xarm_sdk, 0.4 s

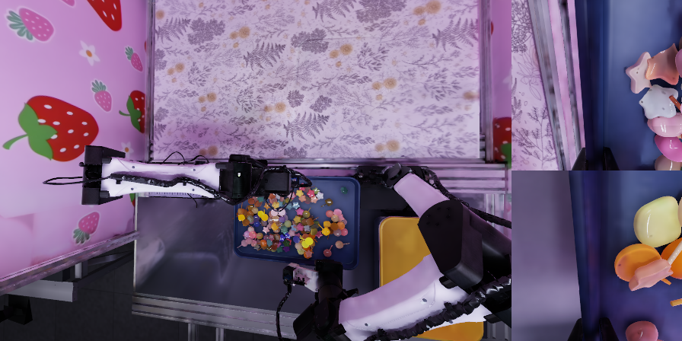R -261 -94 86, 4 -6 -100, 100 -2 4, 11. L -1 95 86, 3 -7 -100, -100 3 -3, 11. Camera 5 6 701, 2 17 -98, 1 -98 -17
right.set_servo_cartesian([-261.3, -94.0, 86.0, 177.6, 3.6, 88.9])
right.set_gripper_position(97)
left.set_servo_cartesian([-1.2, 94.8, 86.4, -178.2, -3.7, -91.6])
left.set_gripper_position(98)

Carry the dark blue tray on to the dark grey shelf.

right.set_servo_cartesian([-322.8, -81.3, 91.4, 178.8, 0.0, 89.1])
right.set_gripper_position(0)
left.set_servo_cartesian([-64.2, 109.2, 81.5, -180.3, -0.4, -90.2])
left.set_gripper_position(0)
